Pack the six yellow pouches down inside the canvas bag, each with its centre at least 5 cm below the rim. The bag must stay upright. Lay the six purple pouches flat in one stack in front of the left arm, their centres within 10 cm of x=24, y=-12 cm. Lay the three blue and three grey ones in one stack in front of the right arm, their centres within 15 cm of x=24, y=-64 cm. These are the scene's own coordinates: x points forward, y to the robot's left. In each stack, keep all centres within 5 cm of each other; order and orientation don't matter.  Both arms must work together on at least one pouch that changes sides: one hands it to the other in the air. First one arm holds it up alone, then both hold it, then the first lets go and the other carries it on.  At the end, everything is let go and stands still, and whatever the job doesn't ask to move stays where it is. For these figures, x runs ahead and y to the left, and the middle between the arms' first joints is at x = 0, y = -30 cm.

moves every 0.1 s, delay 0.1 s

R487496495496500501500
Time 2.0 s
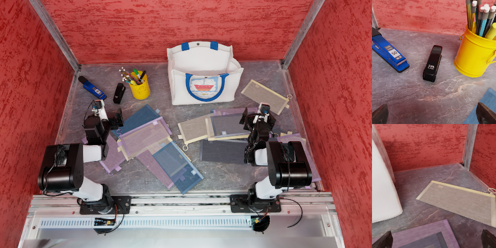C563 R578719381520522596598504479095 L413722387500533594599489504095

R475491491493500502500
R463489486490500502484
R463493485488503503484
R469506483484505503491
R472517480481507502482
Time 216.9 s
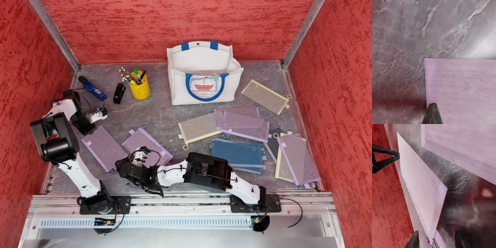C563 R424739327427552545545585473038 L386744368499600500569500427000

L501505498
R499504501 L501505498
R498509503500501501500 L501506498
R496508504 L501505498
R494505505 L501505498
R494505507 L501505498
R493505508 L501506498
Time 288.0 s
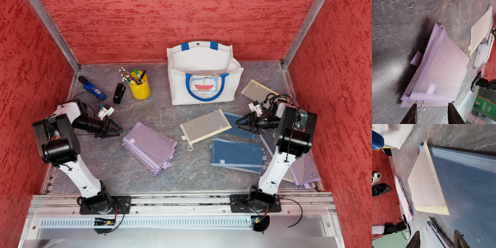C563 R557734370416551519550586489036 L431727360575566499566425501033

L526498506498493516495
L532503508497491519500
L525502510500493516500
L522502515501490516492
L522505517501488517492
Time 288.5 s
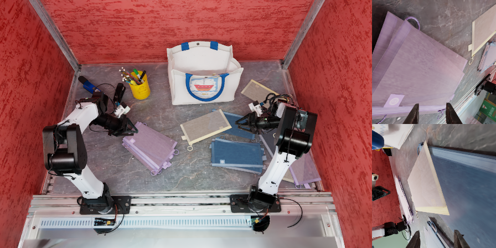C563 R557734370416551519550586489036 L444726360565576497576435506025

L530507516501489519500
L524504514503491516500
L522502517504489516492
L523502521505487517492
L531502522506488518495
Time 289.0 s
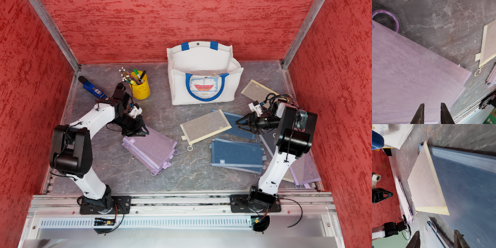C563 R557734370416551519550586489036 L457730359550586494586451513014

L527500523507490515500
L525505523505489515494
L525508523504487516495
L532508522504488518500
L526505517504490515500
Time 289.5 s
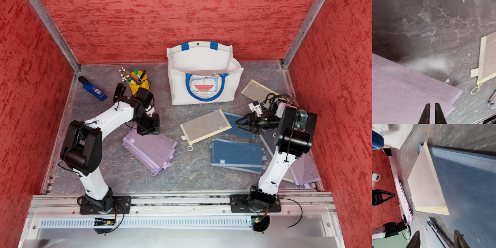C563 R557734370416551519550586489036 L472732361535594496593466516006

L525505516504489515494
L524506515503488516494
L528508516503488518500
L524506512504490515500
L519505509504491514500
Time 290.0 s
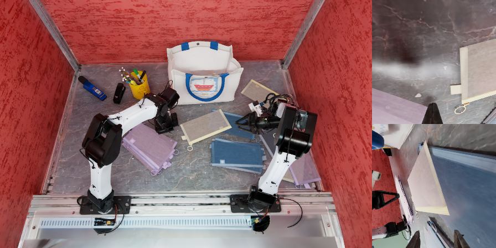C563 R557734370416551519550586489036 L488736363520598497596481520000

L512504509503491513500
L511503513504491512500
L509504512504492511500
L506504508504493510500
L505502507504494509500
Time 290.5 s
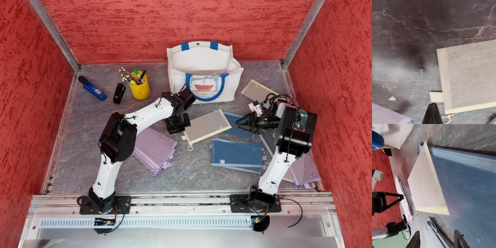C563 R557734370416551519550586489036 L494738363510599497596491526000

L504502509504495508500
L504501510504495507500
L504502510504496507500
L504502508504496507500
L502502508505496507500
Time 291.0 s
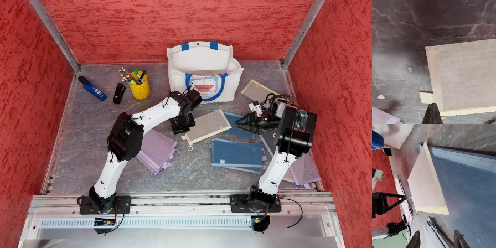C563 R557734370416551519550586489036 L498738363506600496596496528000

L499501507505496506500
L496500508505497505500
L496500510505497504500
L497500511506497503500
L498500511506497503500
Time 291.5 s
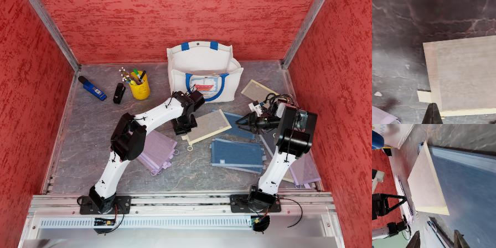C563 R557734370416551519550586489036 L498739363503600496596498529000

L498500510505498502500
L500500508504499501500
L501500505
L501501504
L502500502
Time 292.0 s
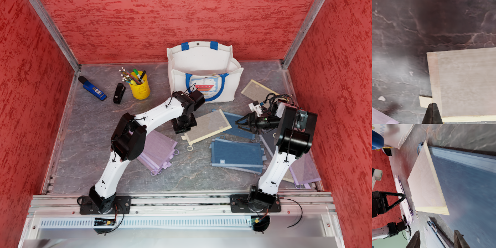C563 R557734370416551519550586489036 L497739365500600500595500530000

hold
hold
hold
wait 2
R499500508500494500500 L501508497499495500500
R497499515500490500500 L502514496499491500500
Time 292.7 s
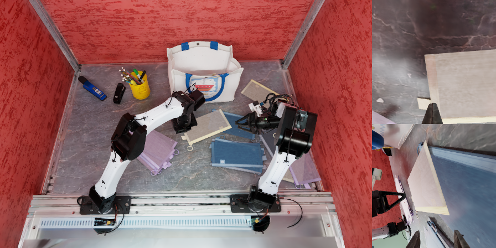C563 R557734371416551518550586488036 L498739366501600501595499531000

R497500514501490499500 L501514495499491500500
R491502503500493500500 L499516493498494501500
R486503494499495500500 L499514494498497501500
R486504495499497500500 L499511495
R487506496 L498509495
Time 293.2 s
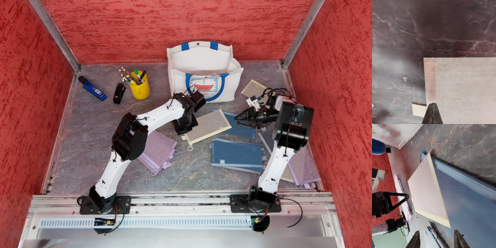C563 R555735376415551512551586493036 L499742366502600502592498538000

R491506497 L497508494
R495504499 L497507493
R498502500 L497507493
R498501499 L496509493
R498501498 L497510494
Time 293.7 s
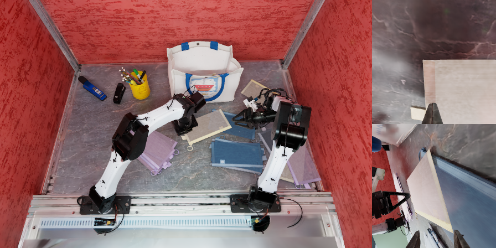C563 R554736375415552511551586492036 L498743365501600501592498538000

R498501498 L498511495
R498501498 L499511497
R498499500 L498511496
R499498500 L498510496
R499497501 L498510496
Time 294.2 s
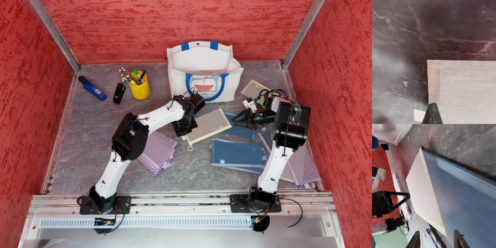C563 R553737375415552511551586492036 L498744365501600501592499538000

R500497500 L498510496
R500497500 L498510496
R500497500 L498510496
R500497501 L498510496
R500497501 L498510496
R500498500 L498510496
L498510496
L498510496
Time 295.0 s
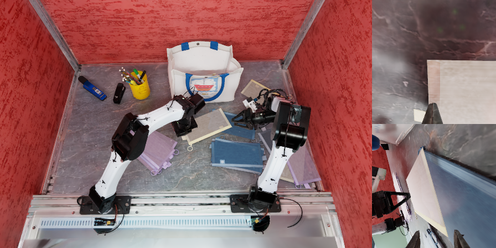C563 R553736375415552511551586493036 L498744365501600501592499538000

L498510496
L498510496
L498510496
R502505499 L498510496
R505509499 L498510496
R502511499 L498510496
R497512500 L498510496
R495512500 L498510496
R496509501 L498510496
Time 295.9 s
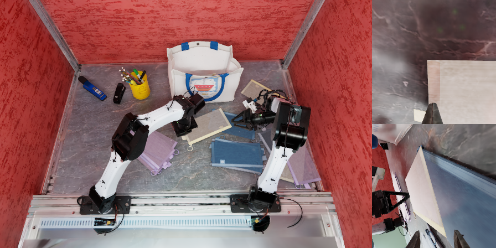C563 R553737374415552512551586493036 L498744365501600501592499538000

R487506503 L498510496
R479505503 L498510496
R473503504 L498510496
R472499508 L498510496
R483502509 L498510496
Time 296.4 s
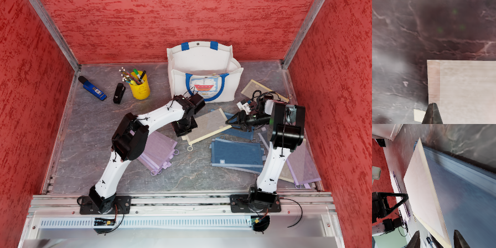C563 R545739374415552509552585493036 L498744365501600501592499538000

R492504509502502501500 L498511496
R501507508502502501481 L498510496
R506510506502502501481 L498510496
R507511505501502501472 L498511496
R507513503500501501481 L498511495
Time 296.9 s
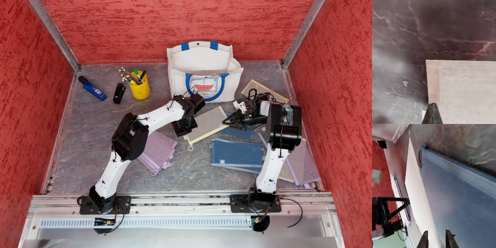C563 R542738376413547512547588496014 L498744365501600501592498538000

R508518500497501497486 L498503495
R511525498495501491490 L497494495
R510515497494501491492 L495481495
R509504497494500491493 L493467496498499501500
R504487497495500493494 L492457496
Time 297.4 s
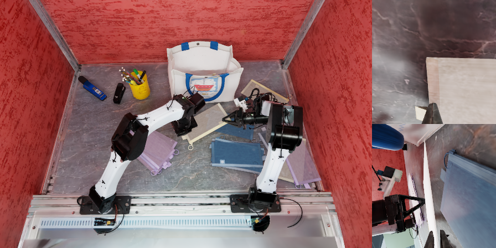C563 R541732376408538514537593497006 L498742365500600500592500538000

R499472498497499495495 L491449495
R499471499498499495500 L492458495
R500475501498499497496 L492467494
R499482500 L494474496
R499486499498500501497 L496478498
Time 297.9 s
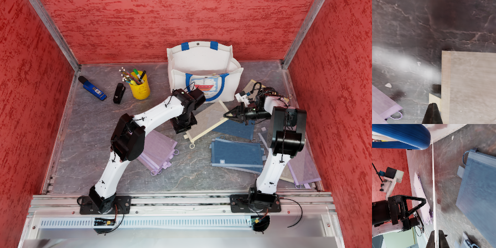C563 R541722376410541513540591495003 L496735364498600498592502539000

R499486500 L498478499502500497500
R499485502 L498478500502500497500
R499485503 L499480500502500497500
R498485504501500502497 L499487501
R498485504 L500495501
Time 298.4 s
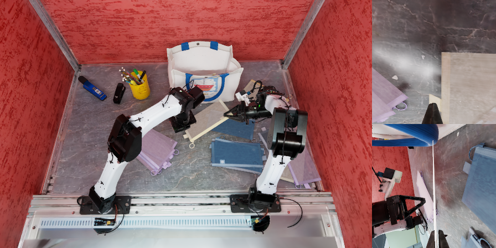C563 R541719375409541512540591494003 L496729363501600500592499539000

R498486504
R498487504 L500503501
R499489504 L500503501
R499490504 L500503501
R499491504 L500503501
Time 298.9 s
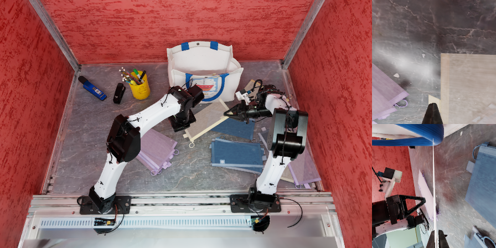C563 R541718375409541512540591493003 L496728363501600500592499539000

R499491504 L501502501
R499493504 L501502500
R499495502 L501502500
R499497501 L501503500
L501503500
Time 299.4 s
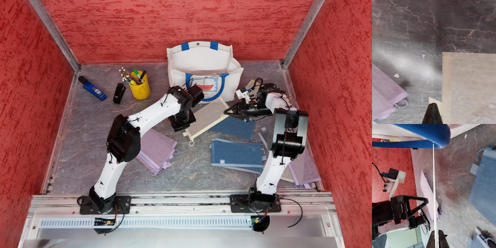C563 R540716376409539513539592495003 L496728363501600500592499539000

L500503500
L500502500
L501503500
L501502500
R507487500504502500497 L500497496501506499500
R514473501508505501497 L500492492503511499500
R513475501507505501497 L500492492502510499500
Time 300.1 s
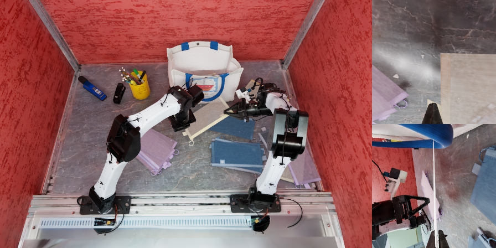C563 R540713376409539514539592497003 L495729363501600500593499536000

R516470501510505501497 L499489494503507498500
R517470500511505500497 L501487498503504498500
R518469500512506500497 L500488497503502498500
R518462501517505499497 L501489498
R517459501519504498497 L501490498
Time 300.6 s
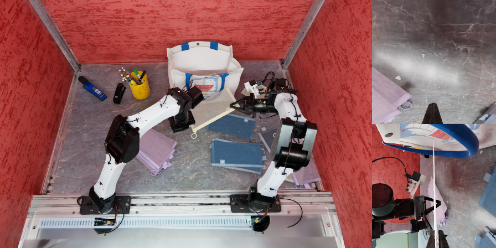C563 R546698376410535526539592509003 L495729362501600500595499531000

R514469502516503498497 L500491498
R514469503518502497497 L499494499
R515467503521502495497 L499499499
R513476504517502496497 L499502500
R512472504520501494497 L499503500
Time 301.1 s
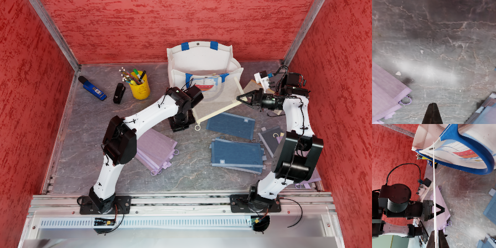C563 R550684375412532536542587526003 L495726362503600502595496530000

R512469505522501493497 L499502500
R513465506526500491497 L502499500502508499500
R514461505529500490497 L505495498504516498500
R512462505529500489497 L509494499506522497500
R511464506529500489497 L514491502508525496500
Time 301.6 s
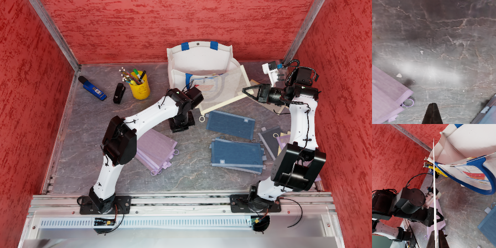C563 R552670375415528544548574547003 L496727360503600503598497520000

R510467507528499488497 L517493506509526495500
R510467509529499487497 L519497509509527496500
R508468509529499487497 L520500510509528497500
R506469509528498487497 L523502511510528497500
R505469509529498486497 L526505513510528497500
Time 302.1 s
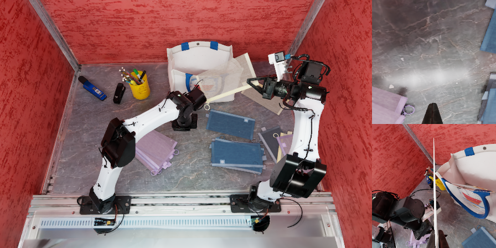C563 R553657375417524550554550567003 L502725361510599511599492487000

R504469511529498486497 L528508514510528497500
R503472512529498485497 L530513517510527498500
R503473514528498485497 L533518519510527498500
R502474517529499485497 L538523521511527499500
R500477519528498485497 L541525522511528499500
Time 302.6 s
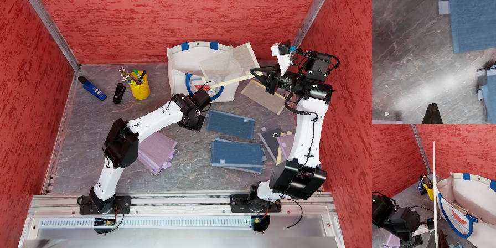C563 R553644377418519553556518581003 L510727365517597517589493455000

R499484523526499485497 L543526524511526498500
R499485525524499486497 L544527526511524498500
R501492528521501487497 L539526524510519498500
R500499535520501487497 L528519518507513498500
R497502541522501486497 L517512511504508499500
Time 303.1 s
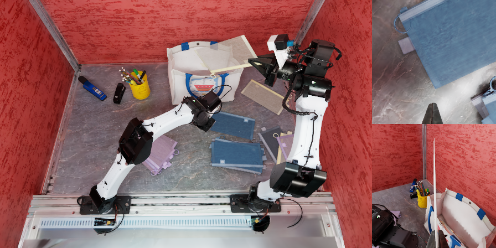C563 R549637379416516552551489585003 L523736371522595522573499432000

R492507549522500485497 L511506508503504498500
R489511554522499485497 L510505508502502498500
R492514550519500487497 L508507506
R491520549516501489497 L508508505
R490524548514502490497 L506508504
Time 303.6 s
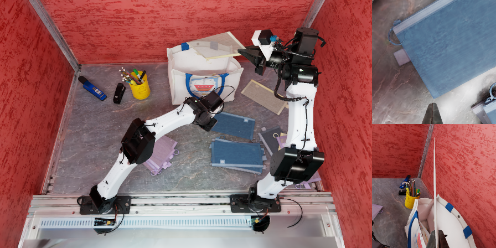C563 R542639392414516549542467585003 L524736373524594524571500430000

R493519540512503492497 L504507502
R496517536510503493497 L503503501
R500515532508504494497 L502500501
R497525533505504491497 L502498501
R493538535501504487497
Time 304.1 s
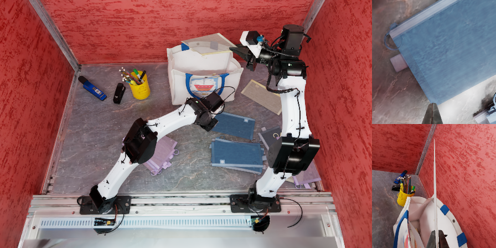C563 R537644399414517547537457583003 L525738373524594524571500430000

R492545534497505486497
R492553533494505485497
R493558532492506484497
R495556530493506484497
R494558530492506483497
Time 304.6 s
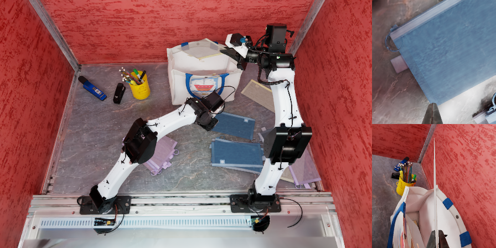C563 R530656406417532545530457585003 L526737373525594524571500430000

R494559530492505482497
R495555529492505483497
R495556527492505483497
R497554525492505484497
R498550523493504485497
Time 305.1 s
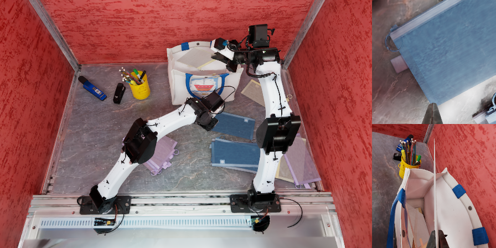C563 R524670412423549542524460589003 L526737373525594524571500430000

R500545521494504487497
R502540518495504489497
R503536517496504490497
R503532517497503491497
R503531517498503492497
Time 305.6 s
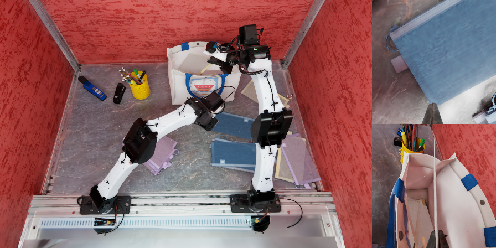C563 R522677415429557540521463590003 L526737373525594524571500430000

R502531516497503492497
R502532515497503492497
R502531516497502493497
R502531515497502493497
R504528515498502494497
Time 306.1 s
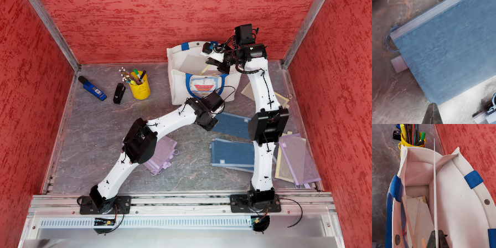C563 R521680416431561539520464591003 L526737373525594524571500430000

R505526513498502495497
R505523512499502495497
R505522512499502495497
R505521513500502496497
R504521513500502496497
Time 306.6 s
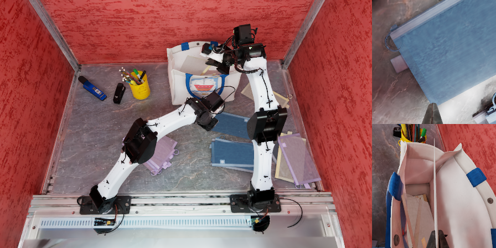C563 R521682417432563539519465591003 L526737373524594524571500430000

R503520511499502497497
R503515509500502497497
R502508505
R501502502
hold
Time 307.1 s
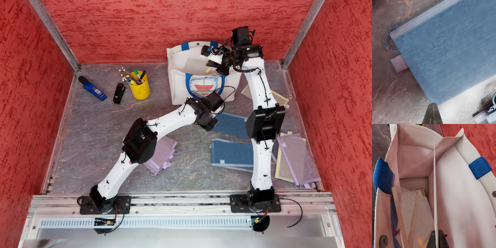C563 R523688420436565539520465591003 L525737373524594524571500430000

R499497499
R499497499
R499497498
R499496498
R499496498
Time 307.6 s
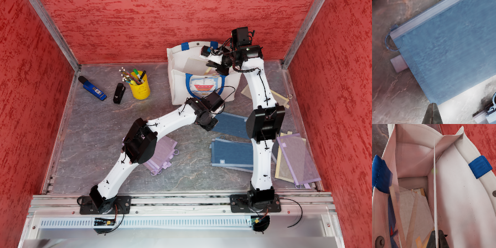C563 R522688420435565540520464591003 L525737373524594524571500430000

R500496498
R500496499
R500496499
R500496499500500501521 L500509506
R500496499500500501521 L499518513
R509489495501500502523 L500519512
R518482491502500503509 L500515510
R526473485502500504507 L501504508
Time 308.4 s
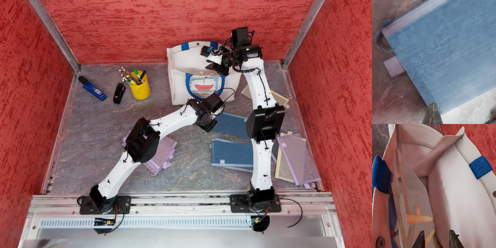C563 R523688419435565539520465592030 L525743374522595522571500430000

R532465481504500505500 L503499506502500498500
R534463479504500506500 L502500504
R528474477498502507500 L501500504
R522485477492503508500 L501500504
R522500475486507511500 L500506503
